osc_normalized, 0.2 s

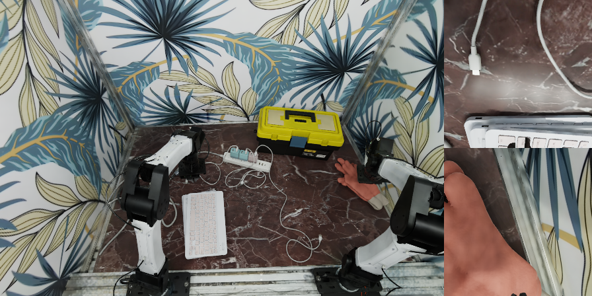R 331 -507 83, 27 -49 -83, -30 -86 41, 0. L 360 204 73, -2 3 -100, 11 -99 -3, 8. Camera -91 76 832, 63 1 -78, -2 -100 -3

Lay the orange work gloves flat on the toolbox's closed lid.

[0.000, 0.000, 0.000, 0.000, 0.000, 0.000, 1.00, 0.000, 0.002, -0.006, 0.000, 0.000, 0.000, 0.84]
